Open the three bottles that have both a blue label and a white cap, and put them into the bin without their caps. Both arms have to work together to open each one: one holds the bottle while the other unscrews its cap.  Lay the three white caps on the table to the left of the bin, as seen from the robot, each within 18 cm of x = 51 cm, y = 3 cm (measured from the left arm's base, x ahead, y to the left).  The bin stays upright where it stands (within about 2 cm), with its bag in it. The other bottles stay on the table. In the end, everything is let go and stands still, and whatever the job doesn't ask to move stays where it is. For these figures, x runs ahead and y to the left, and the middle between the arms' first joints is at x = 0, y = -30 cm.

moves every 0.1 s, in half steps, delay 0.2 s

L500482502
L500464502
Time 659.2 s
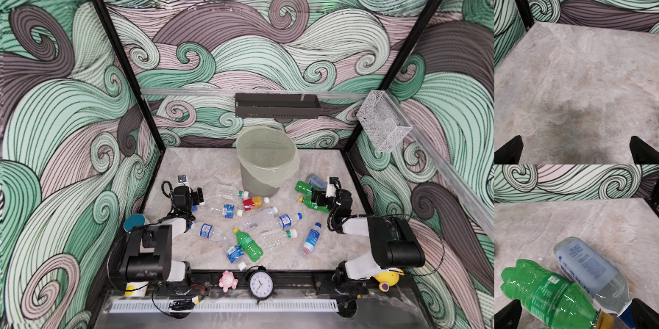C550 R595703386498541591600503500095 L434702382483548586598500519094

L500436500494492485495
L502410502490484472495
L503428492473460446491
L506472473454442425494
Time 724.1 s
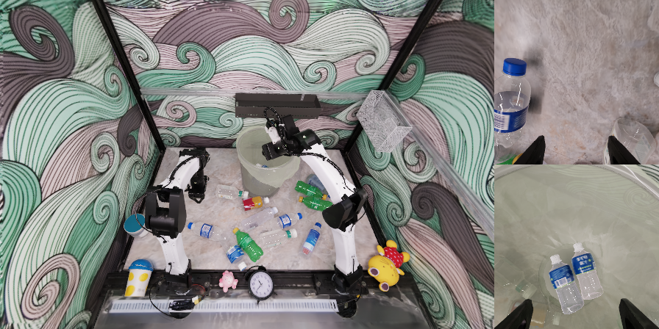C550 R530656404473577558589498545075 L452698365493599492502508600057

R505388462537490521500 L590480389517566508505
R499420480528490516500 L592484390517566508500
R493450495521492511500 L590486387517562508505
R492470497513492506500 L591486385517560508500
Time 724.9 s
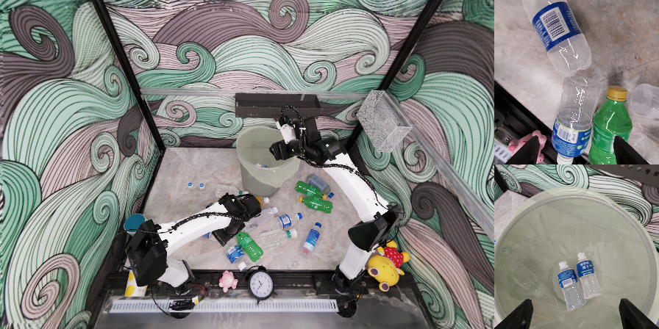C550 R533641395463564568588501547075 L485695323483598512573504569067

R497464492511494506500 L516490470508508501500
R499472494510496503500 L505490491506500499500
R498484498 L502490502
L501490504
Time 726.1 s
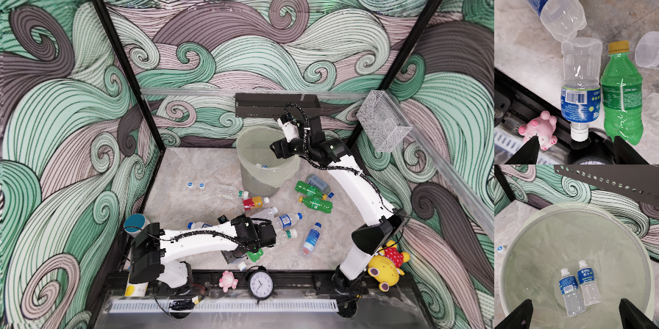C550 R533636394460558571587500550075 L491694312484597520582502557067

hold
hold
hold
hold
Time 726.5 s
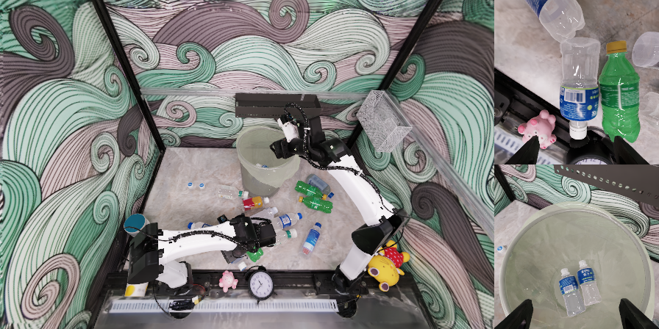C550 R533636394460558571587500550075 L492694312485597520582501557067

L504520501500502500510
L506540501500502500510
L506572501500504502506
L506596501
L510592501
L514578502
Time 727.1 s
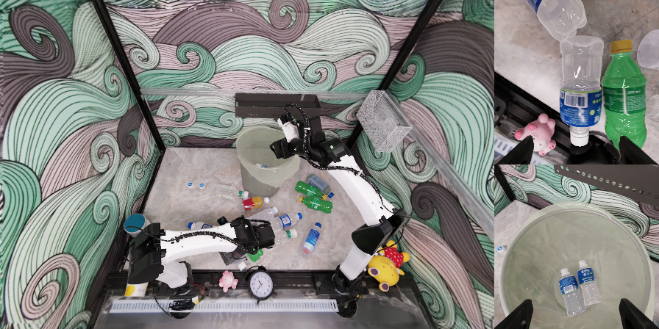C550 R533636394460558571587500550075 L491699312484597520582502557076

L518550504501504494500
L514534502501504494500
L510522501
L504518501
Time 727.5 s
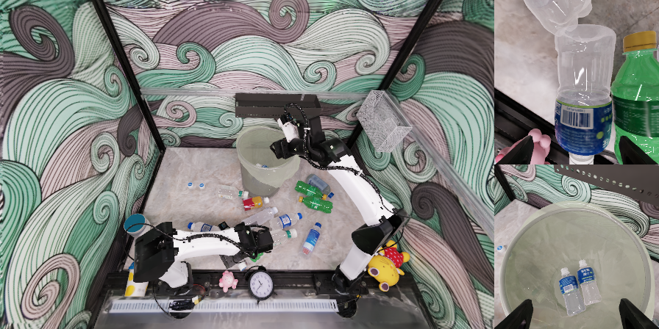C550 R533636394460558570587500550075 L491708312484597520582502557076

L500516498
L498516498
L496516497
L496514497
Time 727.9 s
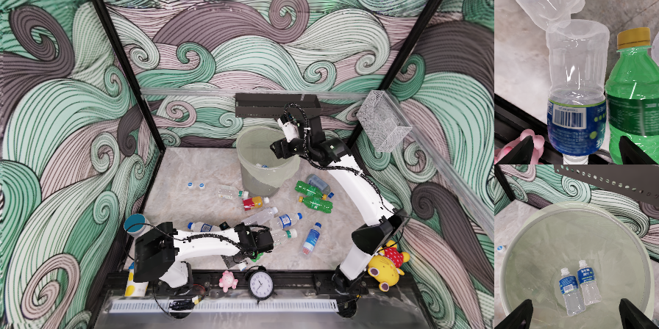C550 R533636394460558570587500550075 L492709312486597521582500557076

L498510498
L500504498
hold
hold
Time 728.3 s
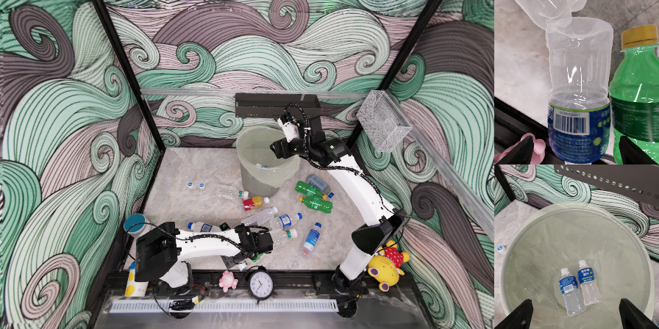C550 R533636394460558571587500550075 L492711312485597521583501556076

hold
L500504500
L498510500
L498516500
L500522500
L504520501
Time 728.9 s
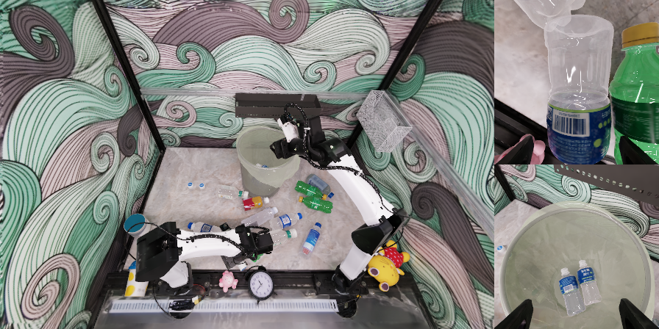C550 R533636394460558570587500550075 L492712312485597521583501555076

L504520501
L506520501
L504522501
L506516501
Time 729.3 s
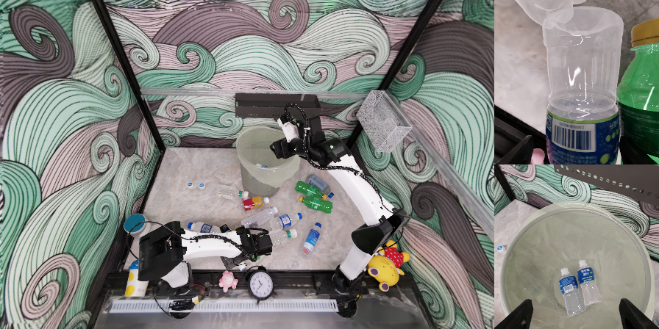C550 R533636394460558570587500550075 L491715312484597520583502555076

L506514501
L506514501
L504518501
L502514500
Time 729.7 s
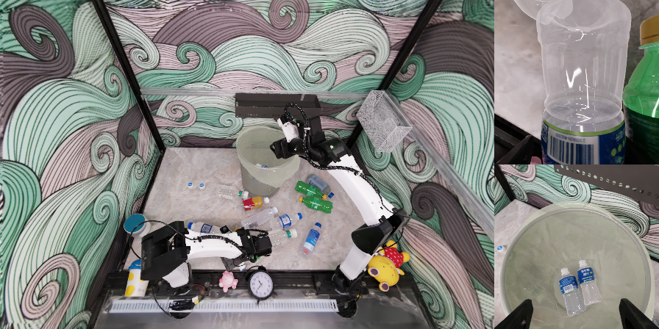C550 R533636394460558570587500550075 L491718312484597520583502555076

L504508501
L504506501
L504504501
hold
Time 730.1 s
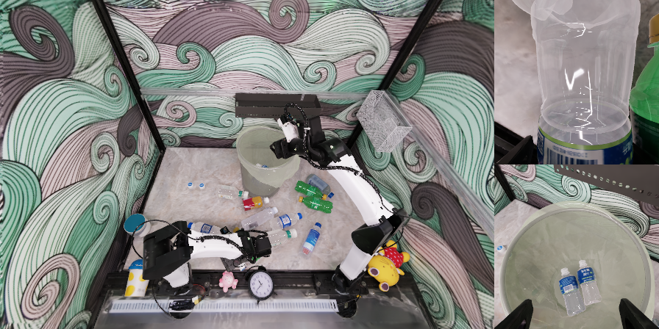C550 R533636394460558570587500550075 L491720312484597521583502555076

hold
hold
hold
L500500500500498500460
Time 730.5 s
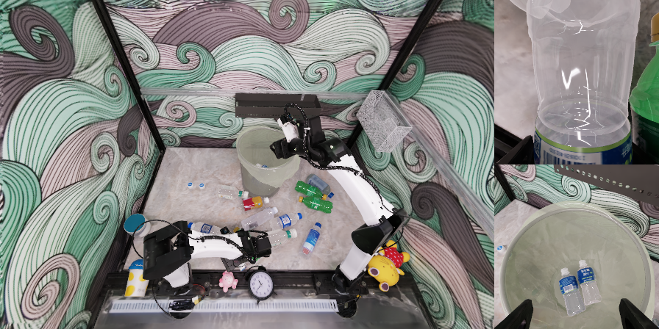C550 R533636394460558570587500550075 L491721312485597521583501555076

L500500500500498500460
L500500500500500500460
L500500500500500500460
L500500500500500500460
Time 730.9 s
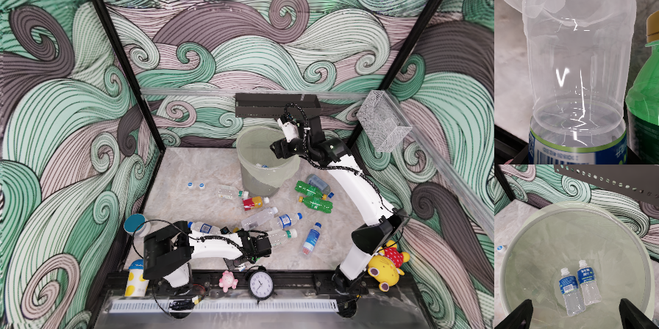C550 R533636394460558570587500550075 L491721312485597521583501555062

R508500487502500502500 L502480500
R514498474506500503500 L502460500
R537498435515500508500 L504416503498506500490
R556482401526500516500 L507378505496512499490
R570468374537496527500 L510368518488542500490
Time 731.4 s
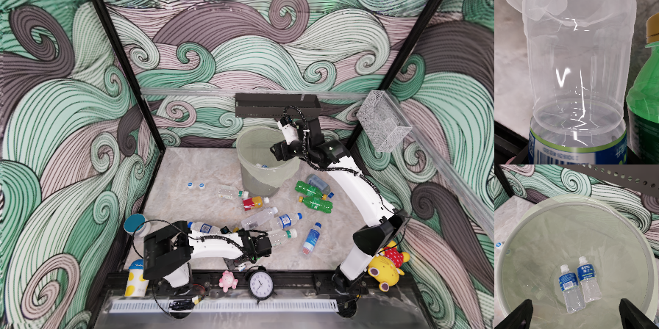C550 R534640393460560569587500550075 L492719312484597520583502555062

R570456374545492537500 L505380525477570507490
R554484386546476547500 L503408539470608512490
R538516398543460554500 L512426544466636509490
R517540403543440552500 L524438546471658504490
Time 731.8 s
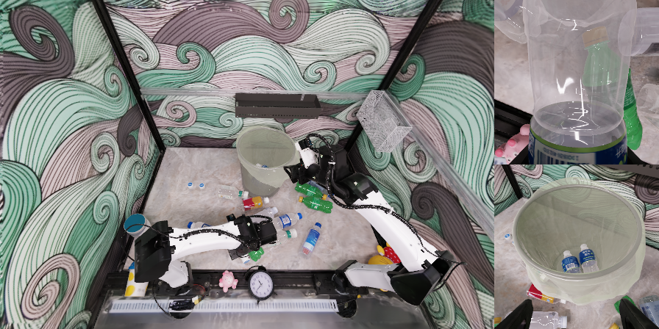C550 R547642371454548575586502552075 L497700316491598519592501538062

R500542397547424551500 L532444547474670496490
R478536394544410549506 L538442550484676488490
R465534388540402544506 L545436557491682481490
R438538396510396546510 L548434559502686474490
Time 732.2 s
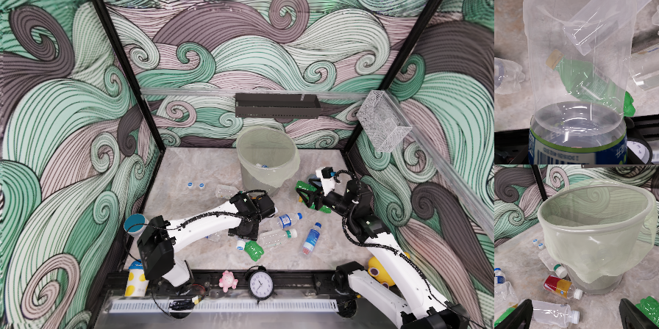C550 R556657357431524568572515567077 L500691325499600509597504474062

R420548404480394544507 L552432562510688469490
R418548422459406535500 L547438553516666470490
R427544429452418526500 L542444544518646470490
R456510441471444516500 L533460527515604476490
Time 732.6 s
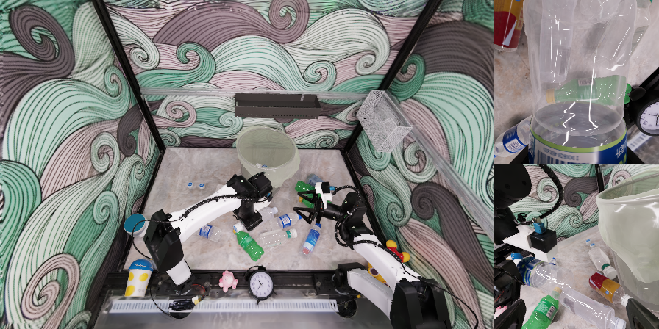C550 R548669348405507531532533589088 L505684334511599503554496416062

R478492457488464511500 L523474509509564481490
R494482469501482506500 L516482502504536486490
R497488477501490504500 L516484504502520488490
R498494484500494502500 L513484506502510488490
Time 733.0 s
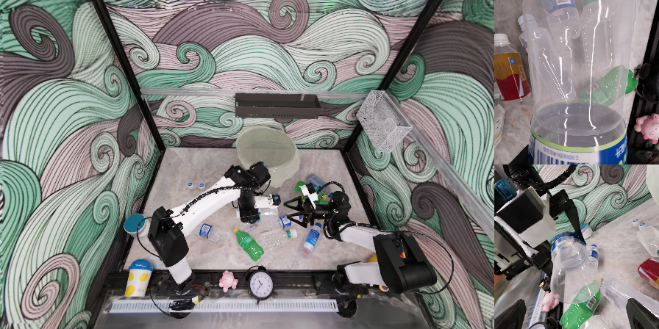C550 R540675342400502504504551586088 L508680338519598500507499400062

R500500488 L515482508502506488490
R500502488 L513484508501502490490
R499504490 L509488505501500492490
R499504490 L504496501
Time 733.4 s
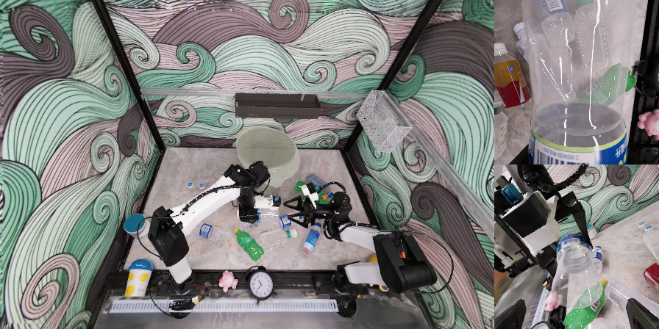C550 R540673341400500501501550587088 L509679339522598499501498400062

R501504492
R501504494
hold
hold
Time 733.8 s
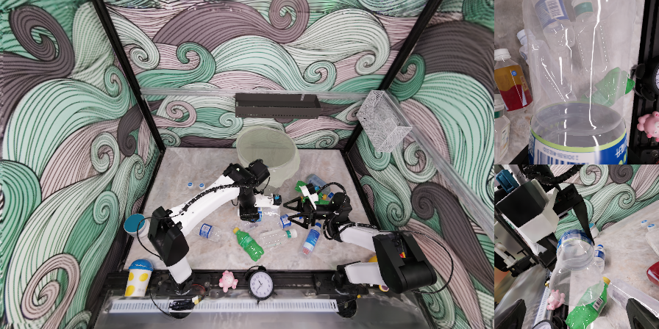C550 R540674340400500500500551586088 L510678339524597498500498400062

hold
hold
hold
R488504498
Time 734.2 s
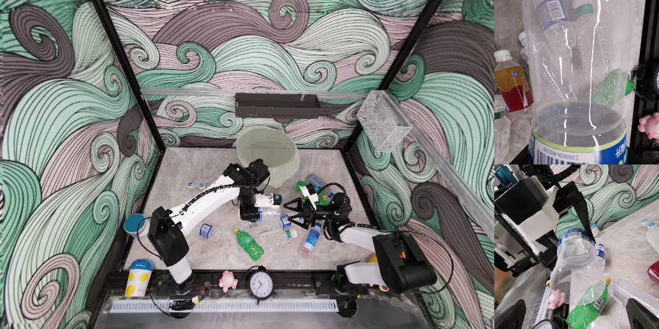C550 R540674340400500500500552586088 L510678339524597499500499400062

R476508499
R450514497
R431518504
R432516511498508500500
